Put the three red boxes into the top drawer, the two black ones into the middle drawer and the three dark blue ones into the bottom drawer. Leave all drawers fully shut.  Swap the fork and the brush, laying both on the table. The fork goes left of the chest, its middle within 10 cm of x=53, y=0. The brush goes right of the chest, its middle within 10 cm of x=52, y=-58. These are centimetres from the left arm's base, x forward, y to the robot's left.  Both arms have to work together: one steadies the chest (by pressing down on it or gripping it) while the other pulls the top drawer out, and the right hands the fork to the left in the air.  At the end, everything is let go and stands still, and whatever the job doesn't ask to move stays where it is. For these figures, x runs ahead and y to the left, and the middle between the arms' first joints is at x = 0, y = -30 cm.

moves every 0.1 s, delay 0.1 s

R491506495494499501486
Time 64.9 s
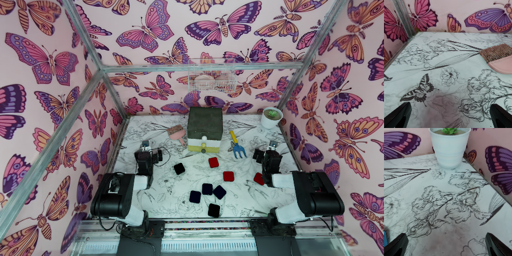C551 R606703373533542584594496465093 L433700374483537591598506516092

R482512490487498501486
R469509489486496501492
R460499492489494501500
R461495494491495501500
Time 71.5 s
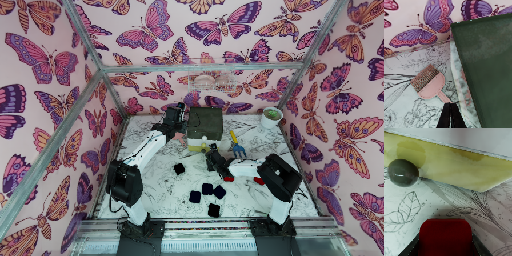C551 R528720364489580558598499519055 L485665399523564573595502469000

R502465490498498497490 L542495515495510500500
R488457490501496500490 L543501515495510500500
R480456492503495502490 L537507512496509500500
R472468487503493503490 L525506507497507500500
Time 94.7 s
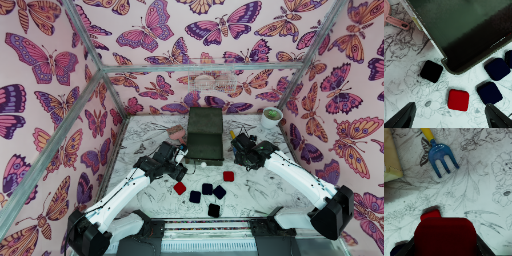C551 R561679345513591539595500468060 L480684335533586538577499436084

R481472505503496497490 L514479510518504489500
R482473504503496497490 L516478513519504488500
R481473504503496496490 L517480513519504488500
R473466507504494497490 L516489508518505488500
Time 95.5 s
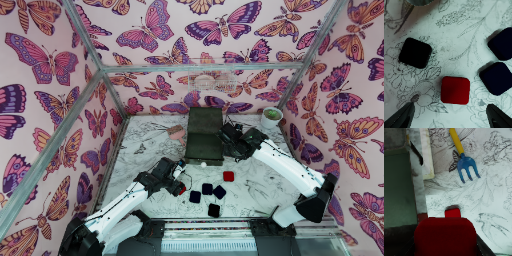C551 R543665350508589544598501481060 L477701325535588534572498431084

R474482507504495499490 L519482515518504487500
R475491508504497498490 L520484518518504487500
R476497509504498498490 L521484522518503487500
R472498512505498498490 L520489520517503488500
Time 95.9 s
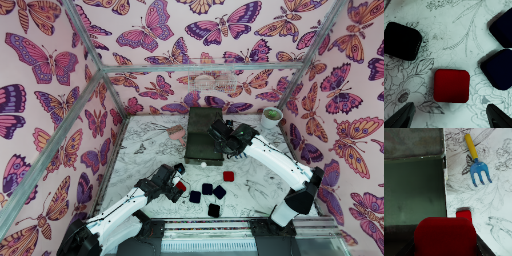C551 R534662353505589546599502487060 L476710321535588532570498429084

R473499512505498499490 L521486521517503488500
R482495510505499500490 L523476525518502487500
R485494508506500501490 L524470527517502487500
R486495506506499501490 L523466528516502488500
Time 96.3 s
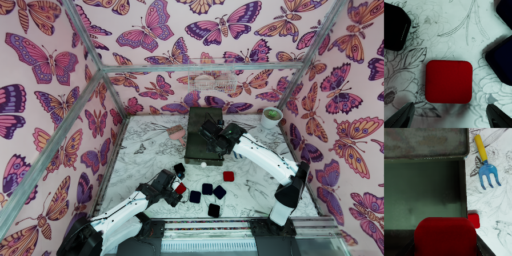C551 R527665355505589546599500489060 L475715318535589531569498428084

R485496505505499500490 L522466527516501488500
R485498505505499500490 L521467526515501489500
R486498505504499500490 L521467526515501489500
R488497504504500500490 L520467525515501489500
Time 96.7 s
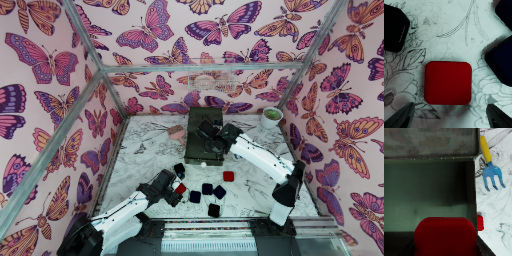C551 R524667356504588547600500491060 L475715318535589530569497428084

R488496504504500500490 L520468525515501489500
R487496504505500500490 L520468524514501489500
R490495503505500500490 L520468524514501489500
R493493503505500501490 L520468524514501489500
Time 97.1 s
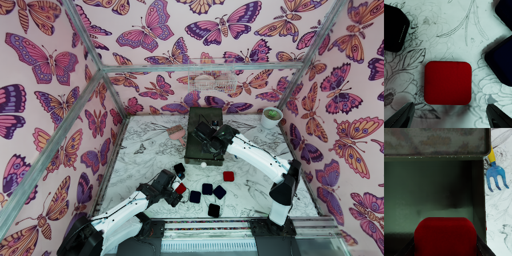C551 R522668356504588547600499492060 L475715318535589530569497427084

R495492503504501501490 L519468524515501490500
R496492503504501500490 L519468525515501490500
R496493503504501500490 L519469524514501490500
R496493503504501500490 L517472523513500491500
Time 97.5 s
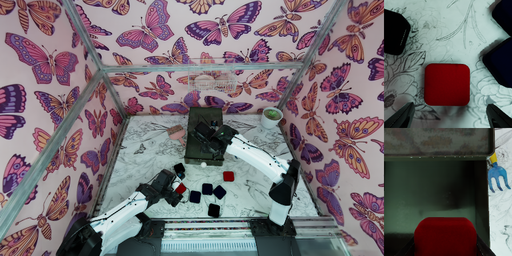C551 R521667357504588548600500492060 L476713320538586533568498427084

R498494502503501500490 L514478519510500493500
R498496501 L510485513507500495500
L505492508504500497500
L502497503
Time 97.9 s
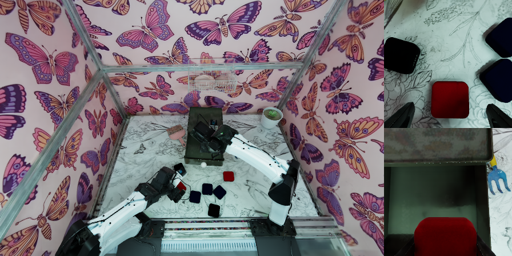C551 R520666357504586551600501491060 L480708324543581540568500427084

hold
hold
hold
hold
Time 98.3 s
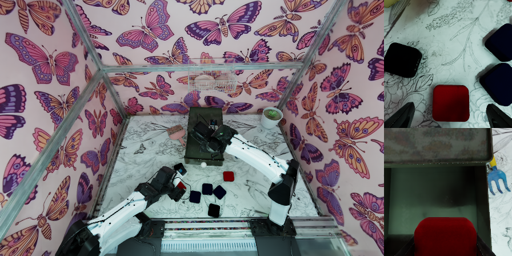C551 R520666357504586550600500491060 L480707325544580541568500427084

L499501499
hold
L499501499
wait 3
R500504498500498501490 L501499502501500500500
R500507495499497502490 L503497506502499498500
R501520497495498501490 L506502511506499497500
R503527499492499501490 L509508516508498495500
R501527500491499503490 L506524511506498496500
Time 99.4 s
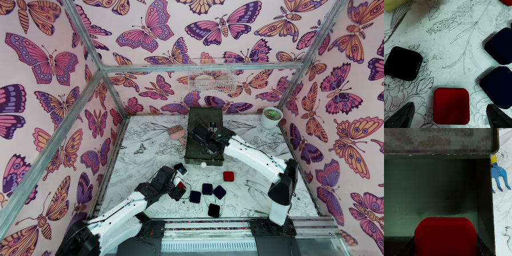C551 R520671356505588547600498492060 L482707327546577544568501427084

R500530500489499503490 L501539504502498499500
R500532501489499503490 L497537497499498501500
R499533501489499503490 L495529495498498503500
R501529500492499502490 L495516496499498502460
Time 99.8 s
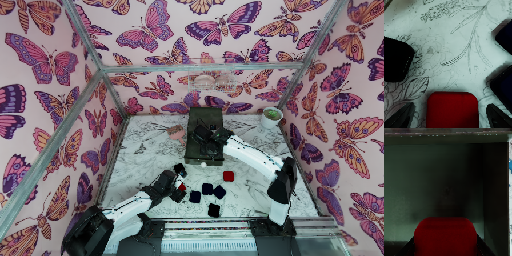C551 R521678356504592540600499491060 L481719325544579542568501427084

R502522499494499502490 L495511496498498502460
R502514498496499502490 L494510496498498502460
R503509498497499501490 L494510496498498502460
R503506499498499501514 L492514490495499504460
